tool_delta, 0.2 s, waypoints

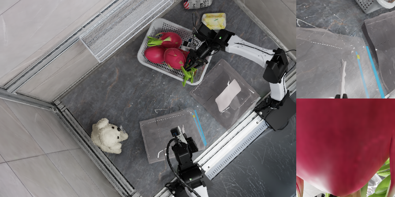R 188 1180 312, -61 53 -59, 68 73 -4, 17. L 169 1182 -7, 10 74 66, 87 -39 31, 2. Camera 1351, 0 99 14, 100 0 0

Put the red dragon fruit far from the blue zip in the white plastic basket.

R505506504501498501493 L509487510515509503498
